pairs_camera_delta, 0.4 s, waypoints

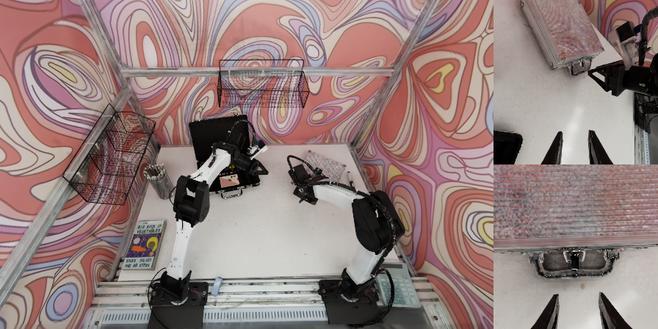R 280 137 963, 31 21 93, 83 42 -37, 40. L 76 30 931, 83 38 42, 36 23 -91, 25. Camera 892, 0 -64 -77

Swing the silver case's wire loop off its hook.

R: position x=+18 y=-9 z=+40 rotation rx=-11.1 ry=-6.2 rz=+3.2 grip=+1 | L: position x=+0 y=-1 z=+0 rotation rx=+0.2 ry=+0.1 rz=+0.0 grip=+1
